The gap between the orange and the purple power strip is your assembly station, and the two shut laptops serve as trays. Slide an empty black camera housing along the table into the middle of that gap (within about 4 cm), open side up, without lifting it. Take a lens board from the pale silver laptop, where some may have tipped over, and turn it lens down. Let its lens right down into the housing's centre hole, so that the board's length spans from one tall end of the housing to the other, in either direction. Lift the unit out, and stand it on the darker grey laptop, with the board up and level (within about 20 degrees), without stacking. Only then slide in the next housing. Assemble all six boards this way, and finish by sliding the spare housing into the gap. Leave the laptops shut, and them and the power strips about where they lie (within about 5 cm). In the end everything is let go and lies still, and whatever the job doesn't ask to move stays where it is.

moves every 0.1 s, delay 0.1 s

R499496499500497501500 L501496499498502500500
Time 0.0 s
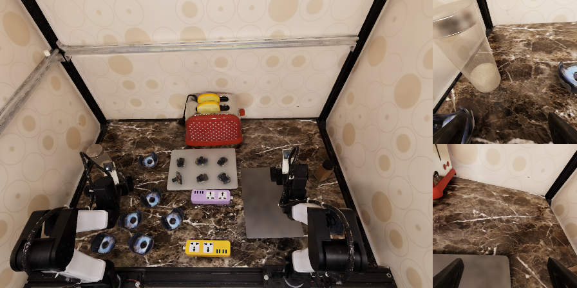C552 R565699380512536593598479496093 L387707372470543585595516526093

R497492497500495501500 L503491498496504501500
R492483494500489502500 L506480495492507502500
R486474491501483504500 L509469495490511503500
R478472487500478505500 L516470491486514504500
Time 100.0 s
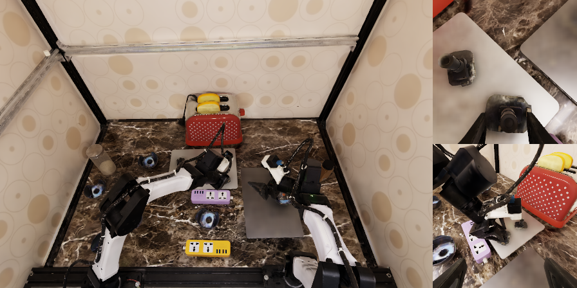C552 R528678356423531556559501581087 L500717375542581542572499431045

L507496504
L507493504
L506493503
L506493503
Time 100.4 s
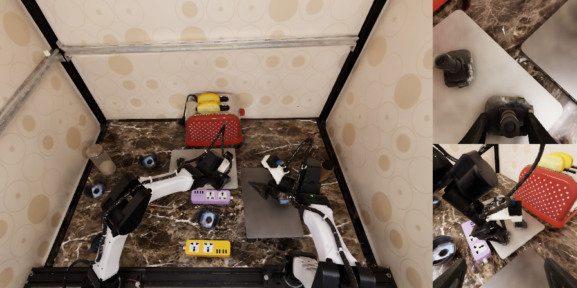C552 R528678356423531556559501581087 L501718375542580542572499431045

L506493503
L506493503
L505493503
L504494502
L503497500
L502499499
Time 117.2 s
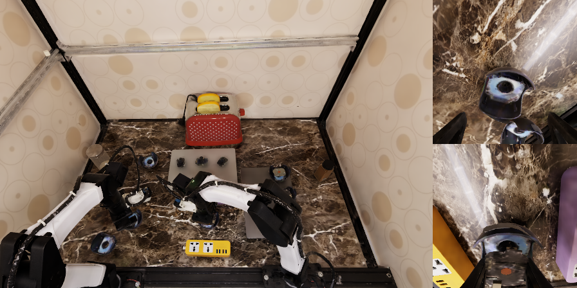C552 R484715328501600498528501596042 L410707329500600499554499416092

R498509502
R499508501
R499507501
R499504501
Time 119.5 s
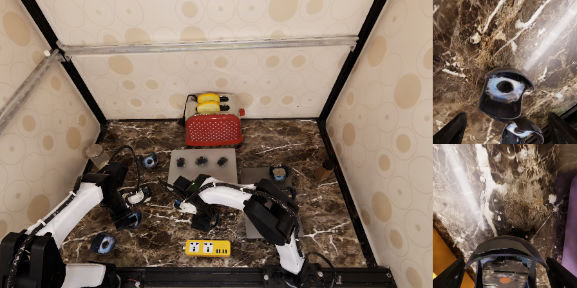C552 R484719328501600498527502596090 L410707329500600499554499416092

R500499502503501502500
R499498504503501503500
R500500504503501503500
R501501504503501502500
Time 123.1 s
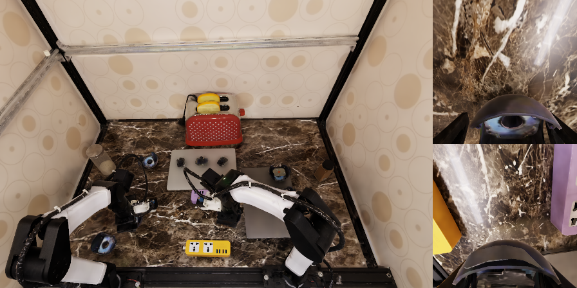C552 R505710328499600500523500597072 L411721331500600500524500403087

R542505494500491499490 L499506492
R531503497500493499490 L499506492
R529503498500492500490 L500504494
R533505497500491499490 L500502497
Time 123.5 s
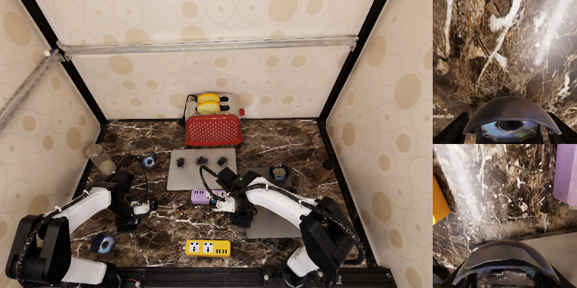C552 R516710327499600501519500598072 L411722330500600499524499403087

R543506495499491499490
R531504495499492499490
R530503496499490499490
R534505494498489499490
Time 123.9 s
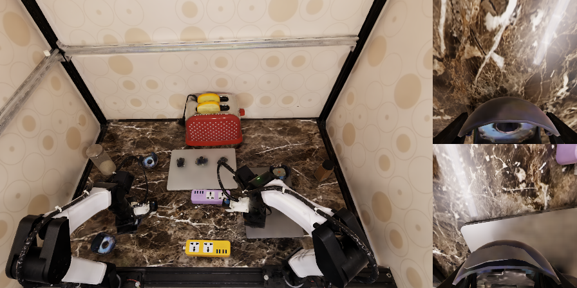C552 R527710328499600502516499599072 L411722329500600498524498403087

R544506492498490499490
R532504492498491499490
R529504491498489499490
R532505491497488499490
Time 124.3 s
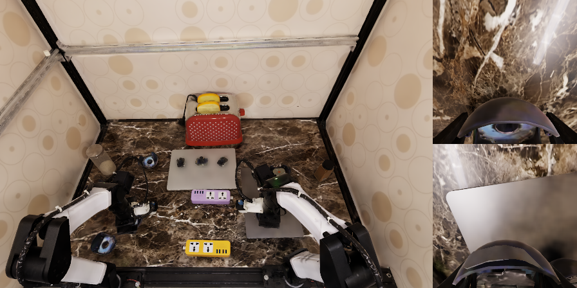C552 R539711328499600503513498599072 L411722329500600498524498403087

R541507491497490499490
R530505491497490499490
R524507491497488500490
R520509491496488500490
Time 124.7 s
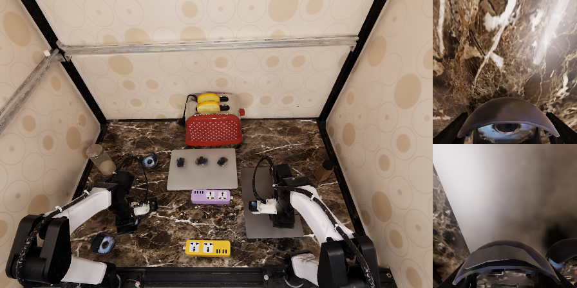C552 R551711327500600503509497600072 L411722329500600498524498403087

R522510491496491500490
R517509493497491501490
R509507495498492501490
R505510495498493501490
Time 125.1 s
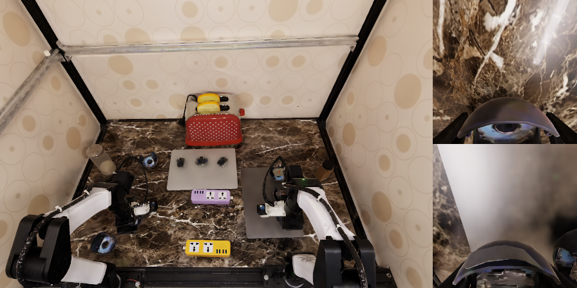C552 R558713326500600501505499600072 L411722329500600498524498403087

R503512496499494501490
R503513495498496501490
R503513496498496501490
R502511497498497501490
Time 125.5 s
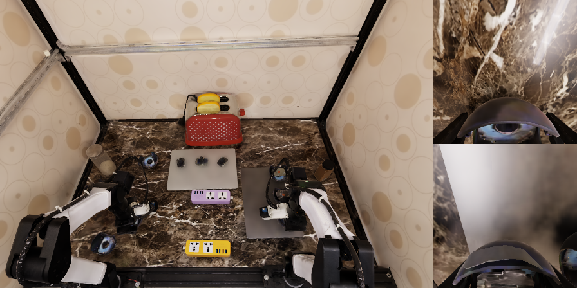C552 R560715325501600501501499600072 L411722329500600498524498403087

R500512497498497501490
R499514496498497501490
R498513496497498501490
R498510496497498501490
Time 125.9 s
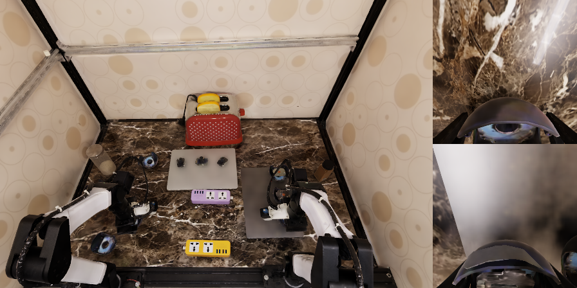C552 R560717326501600502500498600072 L411722329500600498524498403087

R498507496497498501490
R498506496498498501490
R498506495497498501490
R498506495497498501490
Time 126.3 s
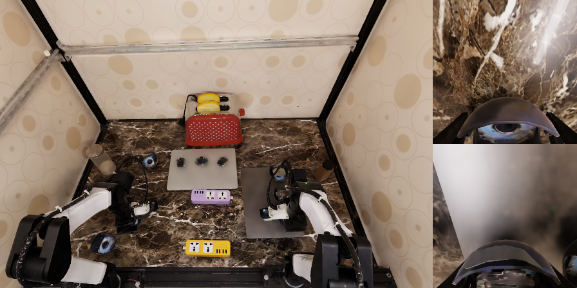C552 R560717326501600502500498600072 L411722329500600498524498403087

R498505495497499501490
R498504496
R498502498
hold
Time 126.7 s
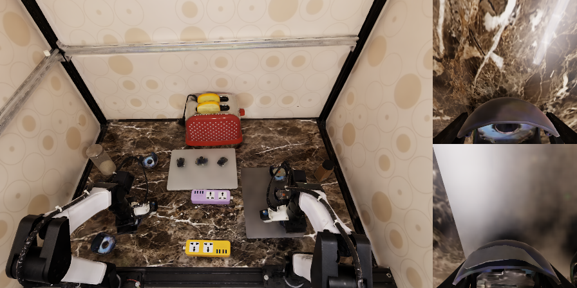C552 R560719325500600500499500600072 L411722329500600498524498403087

hold
hold
R499499500500500501516 L500500500500500500495
R499499500500500501516 L500500500500500500495
R499492500500500501512 L500500500500500500491
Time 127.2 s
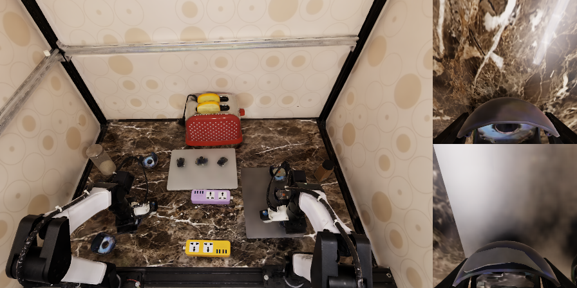C552 R560719325500600500499500600075 L411722329500600498524498403085

R500485500 L500500500500500500491
R498473502501501502500 L500500500500500500491
R497462506502502504500 L500500500500500500491
R492460509504504509500 L503499500500500500491
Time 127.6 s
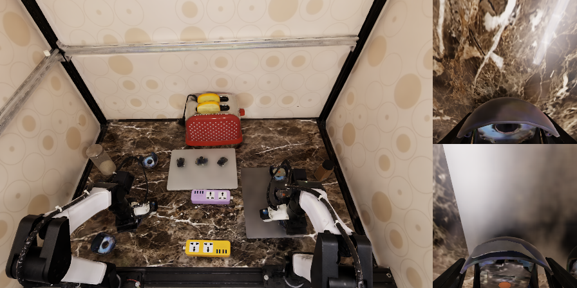C552 R560715325498600500499500600086 L411722329500600498524498403072

R488463509504506513500 L505499500500500500491
R483470508504508518500 L512499500500500499495
R479474511505509521500 L519499500500500498495
R477475514506510523500 L532499499500499497495
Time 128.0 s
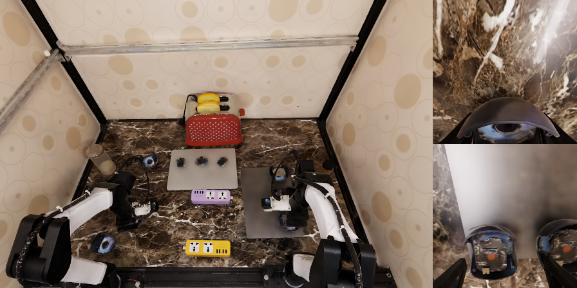C552 R557706329486599505505496600086 L411722329497600499522499403071

R475475517507511524500 L542499500500498496506
R476476518507511523500 L548499501500497496500
R477477519507511523500 L552499501500496494500
R481480517506509519500 L545499502500495494500
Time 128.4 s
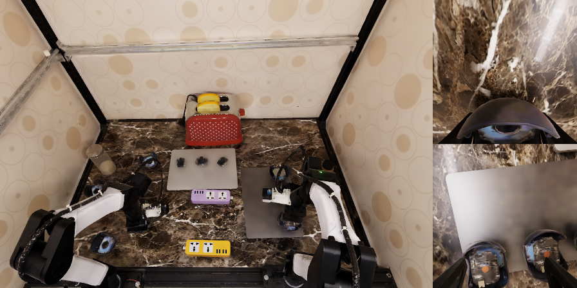C552 R551701333466593512515492599086 L421722328494600499518500402072

R483479520507509518500 L547499503500494493500
R500500500500500500500 L500500500500500500500
R500500500500500500500 L500500500
R502501498 L489500500
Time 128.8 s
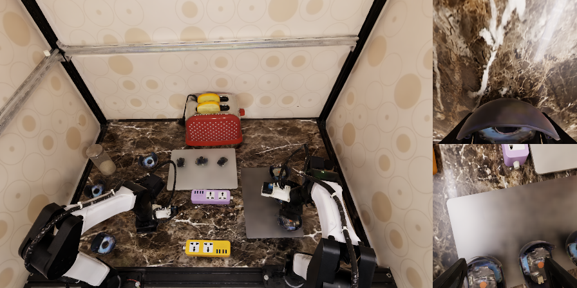C552 R547698335455588517522492597086 L427722328491600498517500401072

L491500501
L491500500
R500495502500502500500 L500499503501495498500
R500490506502503501500 L509498505501491494500
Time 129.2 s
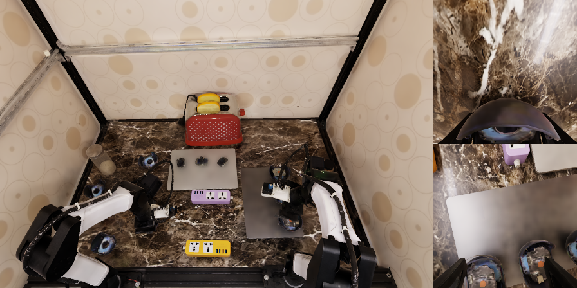C552 R547698335456588517521492597086 L427723328495600498516499401072

R494485511504506507500 L523497505501491494500
R490481516505508513500 L537497505501493495500
R488480516506508514500 L540497505501495495500
R486478520507509516500 L547498506501496494500
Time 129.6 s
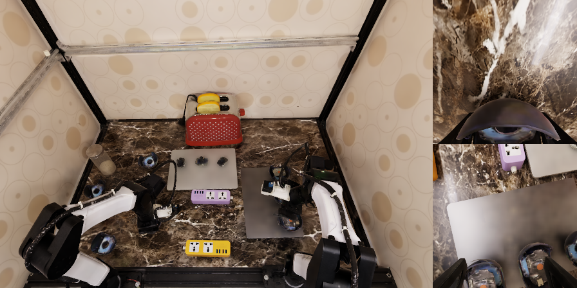C552 R546697336453586518524493597086 L429722327494600498521499402072

R484476522508509518500 L549498506501495494500
R486478521508509516500 L546498507502496494500
R485477521509509517500 L551498507502496493500
R484477520509510519500 L553498507502495493500
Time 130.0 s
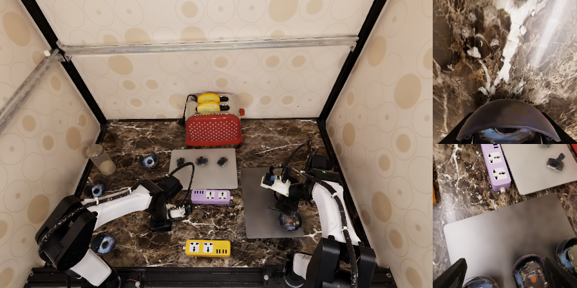C552 R542693341442577526533492594086 L442723327492600498520499402072

R485480517508509517500 L549498507501496493500
R484479518508509518500 L551498507501496492500
R484477520508509519500 L552498506501495492500
R486478518508508517500 L549498506501496493500
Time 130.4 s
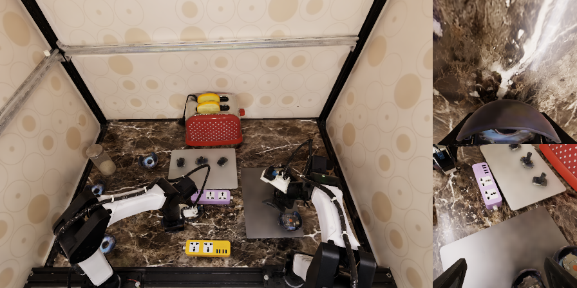C552 R538690344435567534541494591086 L452723328493600498521500402072

R484476519509508518500 L551498505501496493500
R483475519509507518500 L550498505501496494500
R484475519509507517500 L547498505501497494500
R487475518508506515500 L542499504501497494500
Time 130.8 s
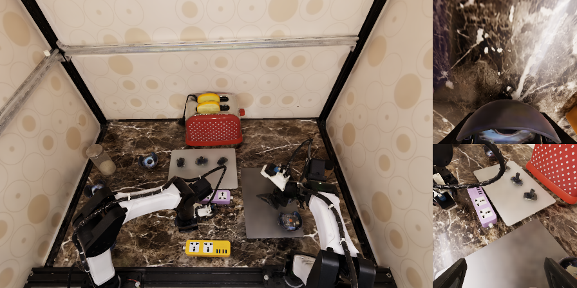C552 R534687348428555543550497587086 L465723328494600499522500402072

R490476516508505513500 L536499504500497494500
R492478514508504511500 L532499504500497495500
R493481512507503509500 L530499504500497495500
R493482510507502507500 L527499503500498495500
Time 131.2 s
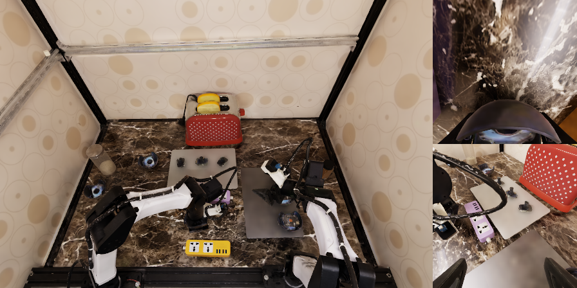C552 R531684352425544549556501583086 L474723329494600499522501403072

R494482508507502506500 L524499503500498495500
R494483507507502505500 L523499503500498495500
R495484506507501504500 L521499503500498495500
R495484507507501505500 L518499503500499495500
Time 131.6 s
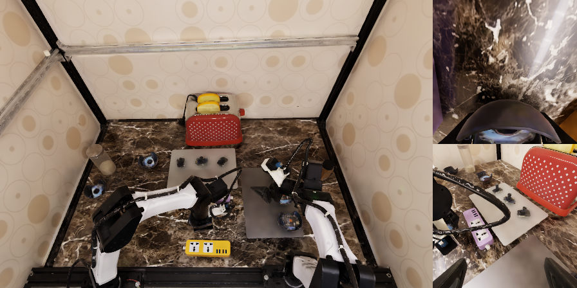C552 R530682353424540552558503582086 L478723329494600499523501403072

R494484509507502506500 L515499502500499495500
R494485507506502506500 L513499502501499495500
R495484506507501504500 L513499502501499495500
R498484506507501503500 L513499502501499495500
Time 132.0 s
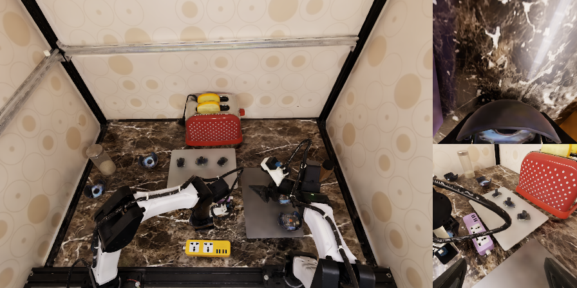C552 R529682354424536553559505581086 L479723329495600499523500403072

R498485505507500501500 L513499503501499495500
R498487503506500501500 L511499503500500496500
R498488502505499501500 L505499503
R499490502505499501500
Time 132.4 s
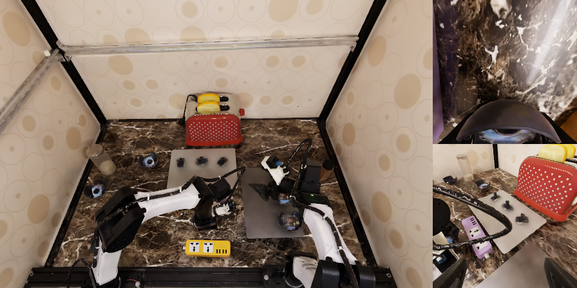C552 R528680355424534555560504580086 L482723329499600500524500403072

R499493501503499500500 L497500501
R499496501 L496500501
R500497501 L496500500
R500498501 L497500500
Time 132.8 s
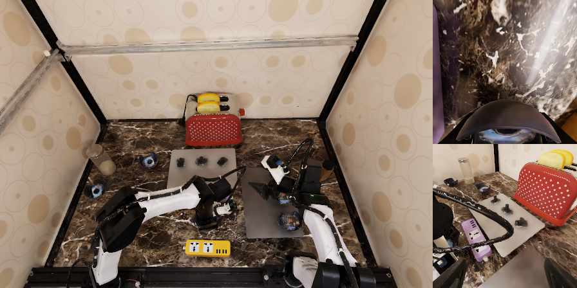C552 R528679355423532555559502581086 L483723329500600500524500403072

R501498501 L497500499
R501498501 L497499499
R500498501 L497500499
R501498501 L498499500
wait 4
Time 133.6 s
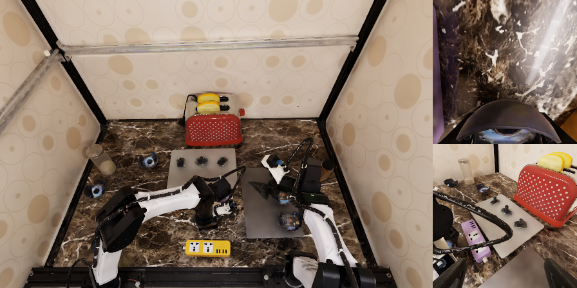C552 R528678356423531556559501581086 L483723329500600499524499403072

hold
hold
hold
hold
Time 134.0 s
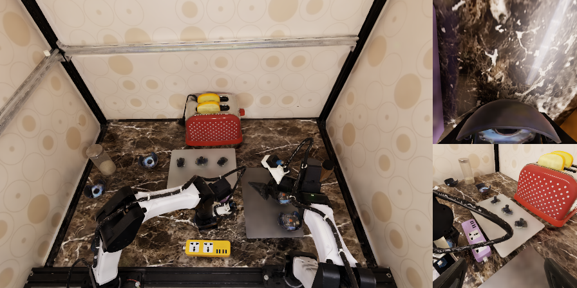C552 R528678355423532555559501581086 L483723329499600499524499403072

L499500501501500500522
L500499501501500500522
L500492500501500500513
L500485500
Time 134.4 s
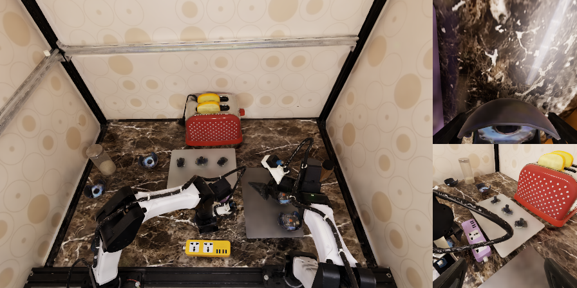C552 R528678355423532555559501581086 L483723329499600499524499403092

L498470504501497498500
L495457508502495497500
L489446518505490494500
L483439527508486491500
